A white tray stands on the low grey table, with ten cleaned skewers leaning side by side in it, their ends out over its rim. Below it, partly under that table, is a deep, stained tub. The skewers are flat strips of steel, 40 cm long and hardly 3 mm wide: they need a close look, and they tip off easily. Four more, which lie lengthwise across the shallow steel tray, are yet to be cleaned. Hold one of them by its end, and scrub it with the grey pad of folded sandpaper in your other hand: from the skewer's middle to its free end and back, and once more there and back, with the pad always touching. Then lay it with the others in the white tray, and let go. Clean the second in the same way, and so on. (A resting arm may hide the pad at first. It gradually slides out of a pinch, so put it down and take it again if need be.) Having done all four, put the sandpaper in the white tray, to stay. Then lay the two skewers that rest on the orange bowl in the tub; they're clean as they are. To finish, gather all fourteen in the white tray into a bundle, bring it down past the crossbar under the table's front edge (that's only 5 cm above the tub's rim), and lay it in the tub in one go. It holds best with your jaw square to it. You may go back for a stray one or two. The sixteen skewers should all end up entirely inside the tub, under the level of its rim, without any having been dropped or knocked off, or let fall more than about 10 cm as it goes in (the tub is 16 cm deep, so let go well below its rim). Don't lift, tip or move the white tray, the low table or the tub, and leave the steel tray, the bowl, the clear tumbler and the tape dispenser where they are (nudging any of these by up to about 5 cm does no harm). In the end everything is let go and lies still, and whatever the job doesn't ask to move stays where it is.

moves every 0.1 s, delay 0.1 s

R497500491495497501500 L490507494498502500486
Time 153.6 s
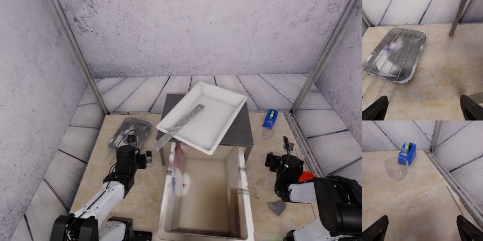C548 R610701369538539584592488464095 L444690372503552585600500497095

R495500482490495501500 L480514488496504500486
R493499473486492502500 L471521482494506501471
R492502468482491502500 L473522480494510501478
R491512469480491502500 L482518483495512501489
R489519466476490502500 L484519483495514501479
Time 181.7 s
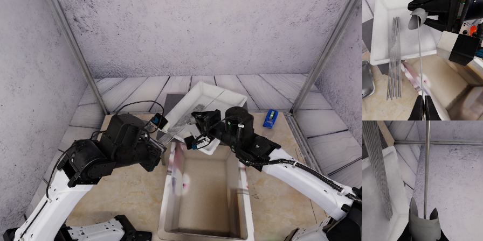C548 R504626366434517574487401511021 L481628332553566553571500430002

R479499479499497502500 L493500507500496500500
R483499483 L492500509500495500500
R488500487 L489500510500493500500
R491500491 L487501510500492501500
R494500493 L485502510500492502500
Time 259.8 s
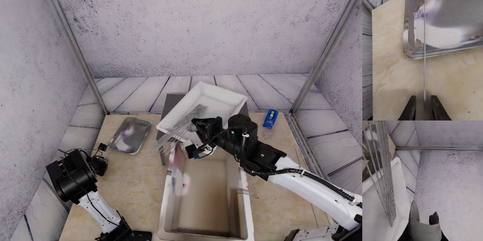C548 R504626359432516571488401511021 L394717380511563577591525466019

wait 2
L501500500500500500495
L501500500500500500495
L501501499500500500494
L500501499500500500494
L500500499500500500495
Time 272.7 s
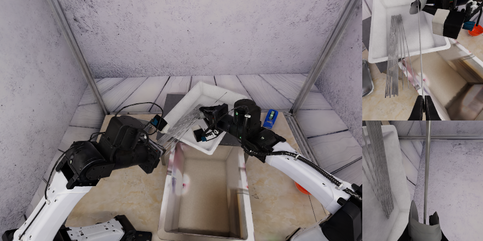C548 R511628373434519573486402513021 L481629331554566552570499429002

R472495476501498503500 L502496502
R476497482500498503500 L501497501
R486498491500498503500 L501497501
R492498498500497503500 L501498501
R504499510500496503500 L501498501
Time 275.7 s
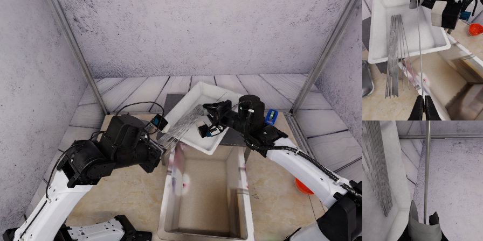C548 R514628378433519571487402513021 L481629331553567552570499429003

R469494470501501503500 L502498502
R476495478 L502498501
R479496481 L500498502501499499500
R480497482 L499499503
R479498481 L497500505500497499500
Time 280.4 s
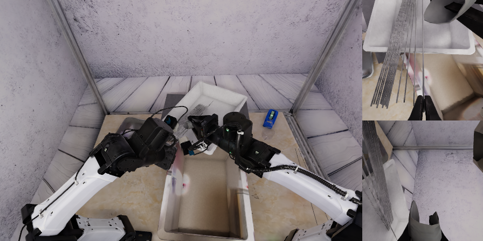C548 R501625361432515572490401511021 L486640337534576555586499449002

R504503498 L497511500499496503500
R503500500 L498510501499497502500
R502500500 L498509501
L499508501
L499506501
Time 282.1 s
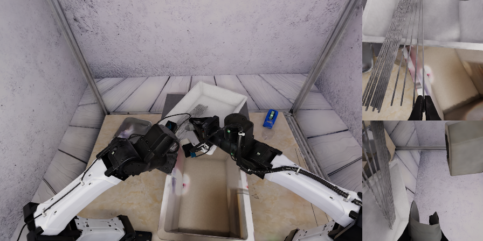C548 R502626360432516572489401512021 L485646337530578555588500453002

L500500500500501500500
L500500500500502500500
hold
L500500500499503501500
L501501499498503501500
L501501499498503501500
L500501499498502501514
L500501499499501501509
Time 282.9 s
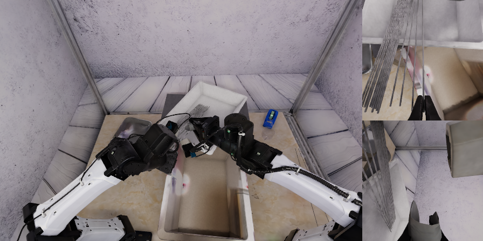C548 R502626360432516572489401512021 L485646337531578555587500451005

hold
hold
hold
hold
hold
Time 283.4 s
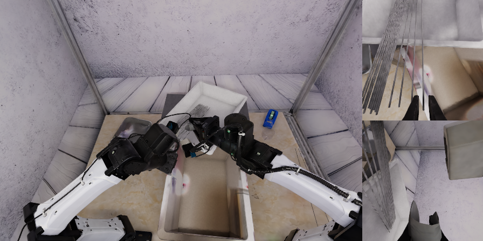C548 R502626360432516572489401512021 L485646337531578554587500450012

R502501502495501502500 L498496498
R504502504490503503500 L498494496501500499500
R507503506483506506500 L496489493502500498500
R509501508478508508500 L494487490503499498500
R510501510475509509500 L491481487505499497500
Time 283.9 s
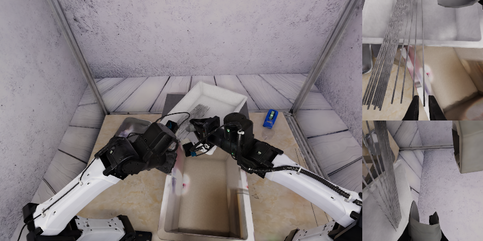C548 R503627360433521571491403521021 L485645336531578554586500450012

R510508512473510508500 L488476485506498496500
R508516512470510507500 L485475485507497496500
R508521512469510507500 L485476486507496497500
R508521510469510507500 L487485492505495499500
R508519509469509507500 L489493498503495500500
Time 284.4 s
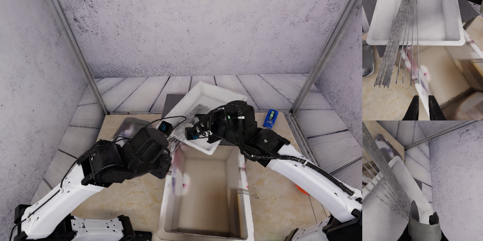C548 R508626363439534571506412547021 L483635329537573557584499446012

R507518507469509508500 L491499502502494501500
R507518506469508508500 L494500502501496500500
R507519505468508508500 L495499502501496500500
R506519505468508508500 L496499502501497499500
R506520504468508508500 L497499502501497500500
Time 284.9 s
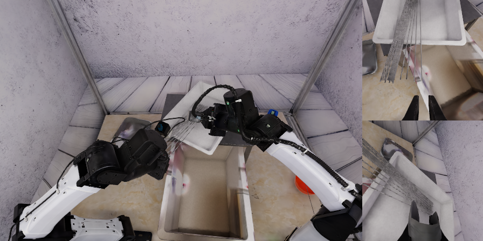C548 R512627367443550565521432570021 L481635329535573559586500449012

R506522503468508507500 L498499501
R505525502468509507500
R505527502468509506500
R504532500468510504500
R503534501468510503500
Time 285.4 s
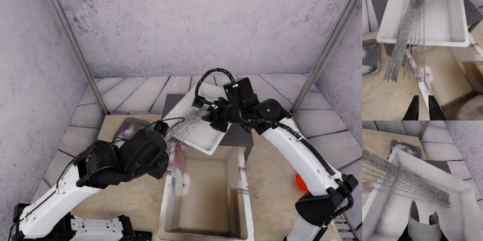C548 R515631370444563554536459584021 L481634329534572561587500451012

R502541500469511500500
R501547499469512498500
R501551498472512495500
R500548498476511495500
R500542498480510494500
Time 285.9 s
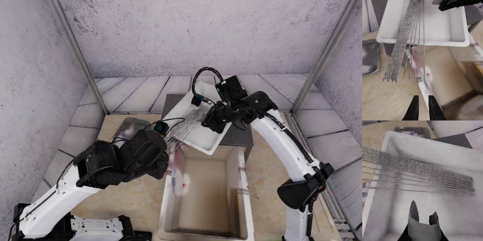C548 R515643371451578539547485587021 L481634329534572561587500451012

R500529499486507496500
R500524500489506496500
R501522500490506496500
R500522501491505496500
R499522502491505495500
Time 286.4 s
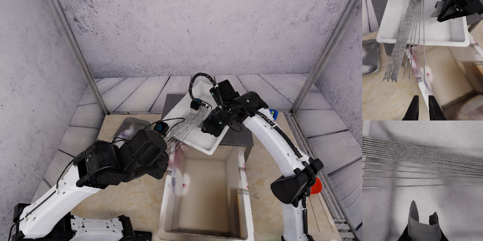C548 R516651371457585532554495584021 L481634329534572561587500451012

R499522501492504495500
R499521500492504496500
R499522498492503496500
R498521498492503496500
R498521499493502496500
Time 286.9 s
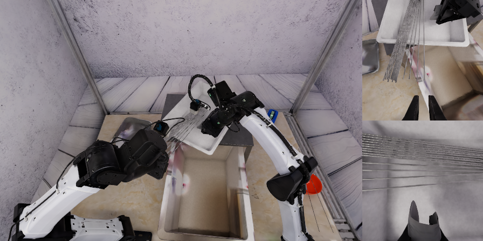C548 R516654371461587530557498582021 L481634329534572561587500451012

R497518499494501496500
R497514499495501497500
R497512499496501498500
R497511498496500498500
R498511499496500498500
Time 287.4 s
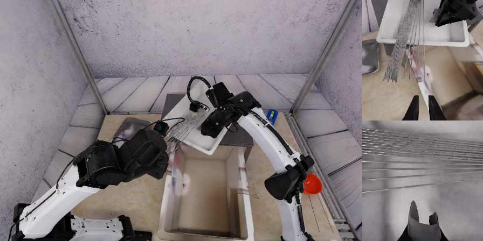C548 R516657371463588528558499581021 L481634329534572561587500451012

R499509499497500498500
R500504499
hold
R500497499
R500497500
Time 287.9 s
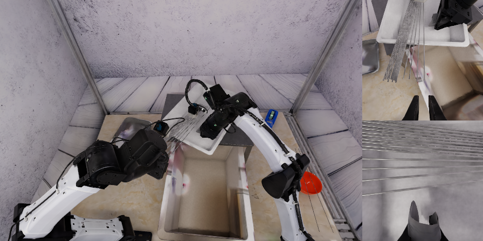C548 R516660371465590525558501581021 L481634329534572561587500451012

R500497500
R500497500
hold
hold
R500499500501500501540
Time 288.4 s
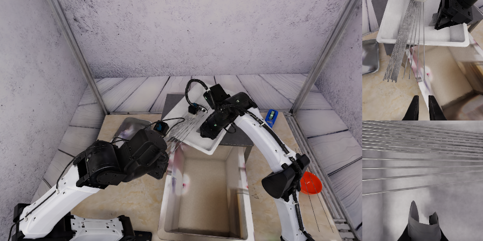C548 R516660371465590525558501581021 L481634329534572561587500451012

R500499500501500501540
R500499500501500501540
R500494500501500501523
R500493501502500501513
R500493500
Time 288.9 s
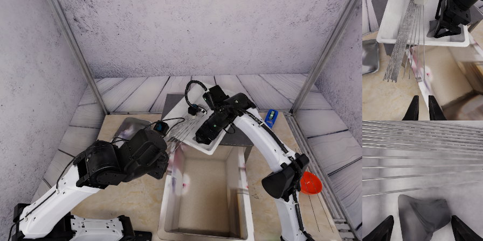C548 R516661371465590524558501581081 L481634329534572561587500451012

R501496499
R501496499
R501497499
R504483498503500505500
R507469496506500509500
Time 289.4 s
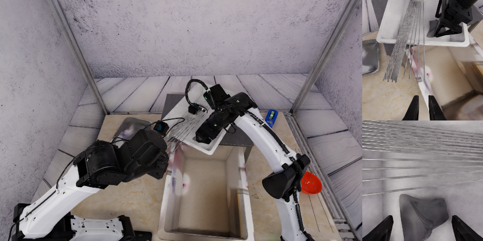C548 R516659371464590525558500581082 L481634329534572561587500451012

R511454493509500513500
R513445492510500516500
R523458493508504514500
R530476493505507510500
R531492493501509507500
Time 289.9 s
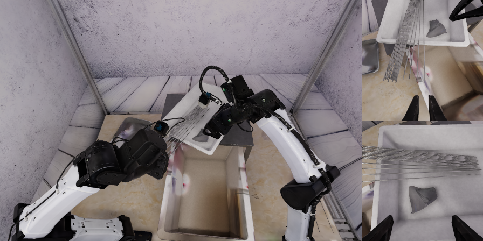C548 R523641366453580537560498580082 L481634329534572561587500451012

R532499496500510505500
R534503498499512503500
R537507497498513502500
R526506500499510501500
R529507499499510501500
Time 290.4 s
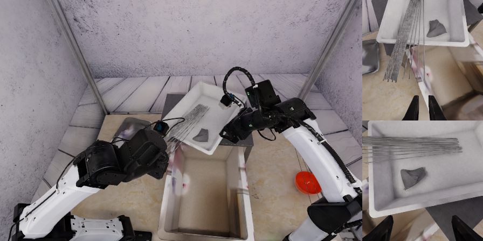C548 R537639360456578544571501570082 L481634329534572561587500451012

R533508499499512500500
R542511496498514499500
R531507499499511499500
R531507498499511499500
R534510498498512499500
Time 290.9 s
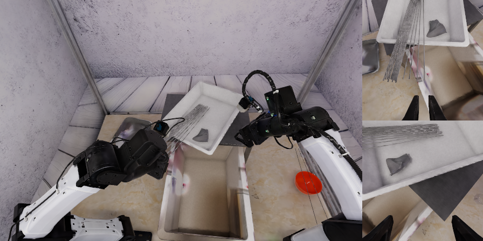C548 R550639356462578550580501560082 L481634329534572561587500451012

R542514495496514499500
R532511498497511499500
R531509496497510499500
R534512493496511499500
R543516491494513499500
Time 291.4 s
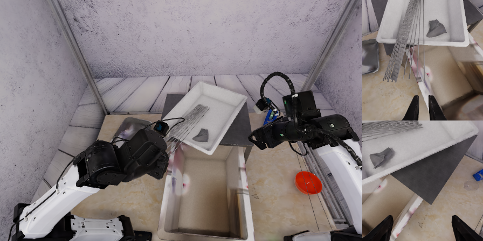C548 R563639353470578555588500548082 L481634329534572561587500451012

R533514492495510499500
R531514491495509499500
R533516490494509499500
R541519488493511498500
R529516491494507499500
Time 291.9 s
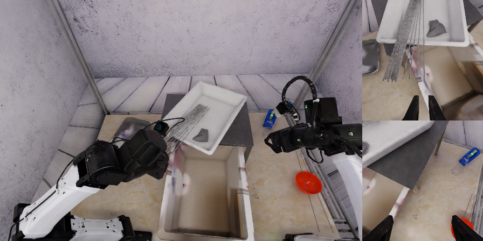C548 R579641349480579558595501531082 L481634329534572561587500451012

R526519489494505499500
R528522488494506499500
R536526485494508499500
R525520489495505500500
R522522489495503500500
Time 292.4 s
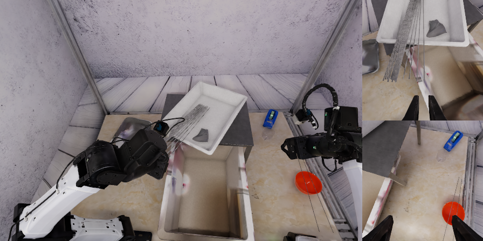C548 R593646343491581557599500516082 L481634329534572561587500451012

R522526488494503501500
R529532485493505501500
R521524490495503501500
R517525491496501501494
R517529490496501501494
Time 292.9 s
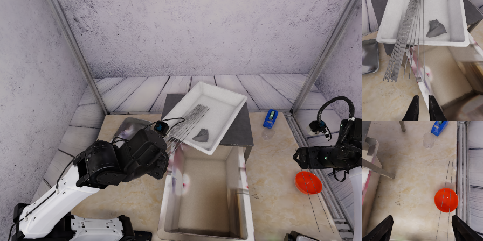C548 R603653337497585553600500506081 L481634329534572561587500451012

R522536486495502501500
R517527491496501501500
R514528493497499501500
R514531492497499501500
R517539487496501501500
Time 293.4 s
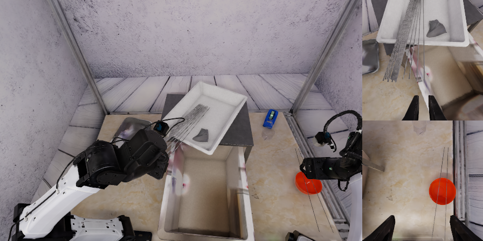C548 R610664331500587548600500500077 L481634329534572561587500451012

R512529491497499501500
R512529492498499501492
R514531491498499501492
R517539486496500502500
R512530491497499502500
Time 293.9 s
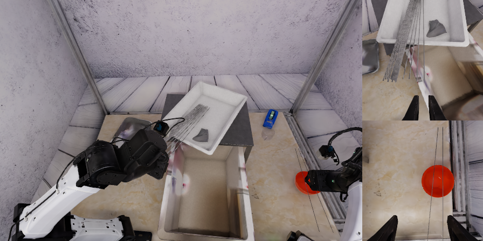C548 R616676324503590544600500494069 L481634329534572561587500451012

R511529492497499501500
R512531492497499501500
R513535488496500502500
R512532489496500502500
R510527492497499502494
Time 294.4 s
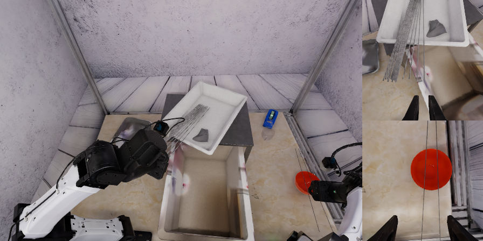C548 R622687318505592539599499489069 L481634329534572561587500451012

R508524494497498502494
R506522494497498502500
R505520495498498503500
R503518495498499503500
R502518495498499503500
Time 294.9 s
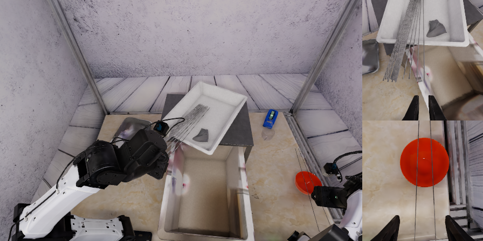C548 R625692316506592538599498488064 L481634329534572561587500451012

R501517495497499503500
R501517494497499504500
R501516495497499504500
R499515495497499504500
R497513496498498504500
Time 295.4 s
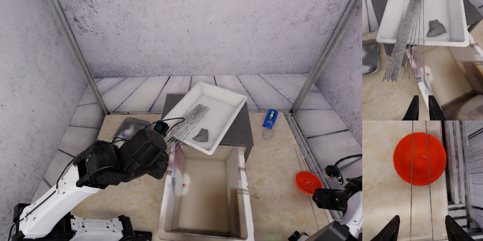C548 R627695315507593537599498487064 L481634329534572561587500451012

R497511496498498504500
R497511497498498504500
R496510497498498504500
R496510497498499504500
R496509498498499504500
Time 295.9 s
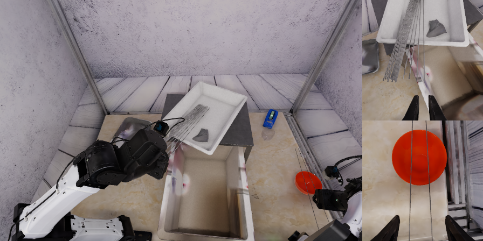C548 R627696315506593536599498488064 L481634329534572561587500451012

R497505499499499503500
R498502500
hold
hold
hold
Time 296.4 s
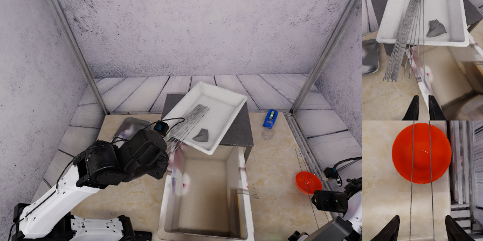C548 R627698314504594535599500489064 L481634329534572561587500451012

hold
hold
R500508502
R501515505
R501520507
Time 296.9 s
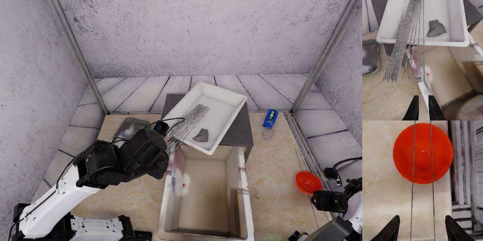C548 R626699314503594535599501489064 L481634329534572561587500451012

R504518509
R505513511502500498500
R506507510502501497500
R505505509502501497500
R504505508
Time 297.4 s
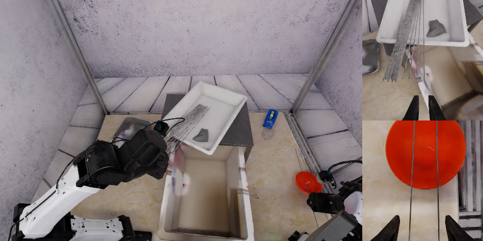C548 R626706315501594534599502490064 L481634329534572561587500451012

R503507507
R503508506
R503508507
R504506506
R503503505
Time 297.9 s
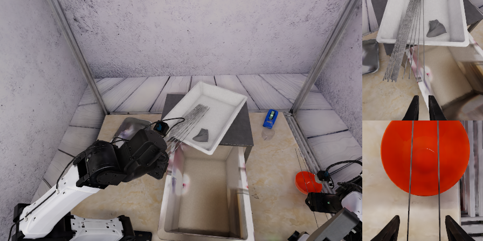C548 R626709317501594535600502490064 L481634329534572561587500451012

R503501504
R503500503500501499486
R502500502500501499486
R502500502500501499493
R502500502
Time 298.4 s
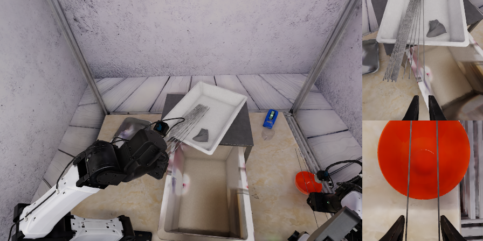C548 R627709318502594535600502490051 L481634329534572561587500451012

hold
hold
R501501499499501500487
R500501499499501500487
R500501499499500500493
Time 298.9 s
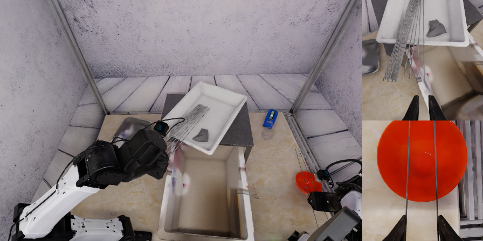C548 R627709318503593536599501489041 L481634329534572561587500451012

hold
hold
hold
R500500500500500500487
R500500500500500500487
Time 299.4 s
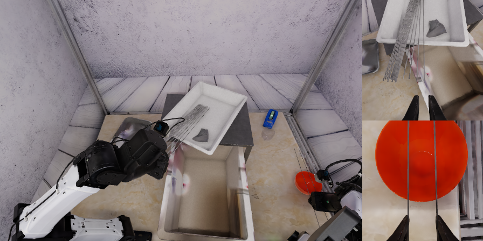C548 R627709318503594535599501489035 L481634329534572561587500451012

R500499500500500500493
hold
hold
hold
R500500500500500500487
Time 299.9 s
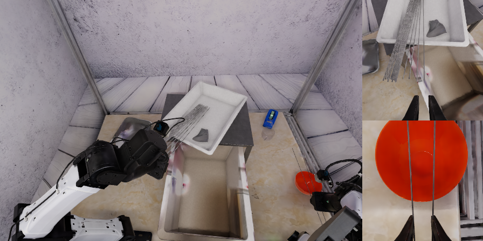C548 R627709318503594535599501489026 L481634329534572561587500451012

R500500500500500500487
R500499500500500500493
hold
hold
hold
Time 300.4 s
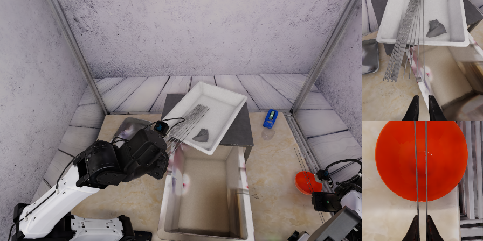C548 R627709318503594535599501489013 L481634329534572561587500451012

R500499500500500500487
R500499500500500500487
hold
hold
hold
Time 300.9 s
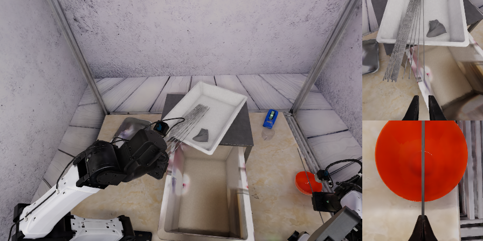C548 R627709318503594535599501489003 L481634329534572561587500451012

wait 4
R501486497501497499499
R501472494501494498498
R501465486503486496498
R499467479504480496498
R493474473504474498498
R488478472504470499498
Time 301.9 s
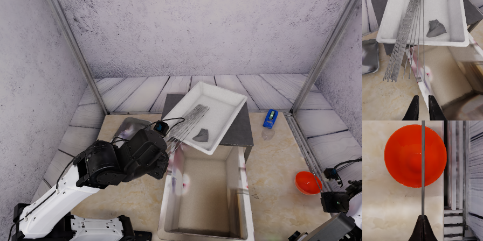C548 R630699314506593537600495498003 L481634329534572561587500451012

R486477475505467498498
R485475477506466497498
R476476486506465498498
R469477493506465500498
R460479500505466501498
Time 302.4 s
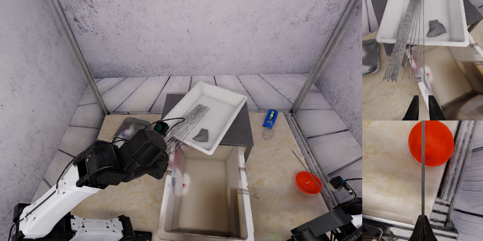C548 R630690304499592540595488530003 L481634329534572561587500451012

R456479502504468502498
R453479505503469502498
R451479507503470502498
R449480509502473503498
R447481510501475503498
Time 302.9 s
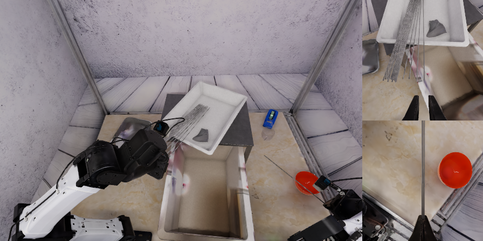C548 R617682306486591539575484564003 L481634329534572561587500451012

R458486507500483504498
R462488505499487504498
R463490505498490504498
R460489507497490503498
R461489506496492503498
